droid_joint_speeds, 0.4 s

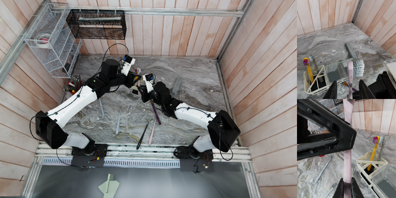R joints 46 79 45 18 0 16, 299 17 219, 65 71 -28, 65 -71 -28, 12. L joints -34 78 70 -20 15 -10, 330 32 284, 56 -69 -46, -65 -71 27, 34. Camera -198 -47 961, 50 2 -87, 3 -100 0

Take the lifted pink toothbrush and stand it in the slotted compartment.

[0.00, 0.00, 0.00, 0.00, 0.00, 0.00, 1.00, 0.00, 0.00, 0.00, 0.00, 0.00, 0.00, 0.63]
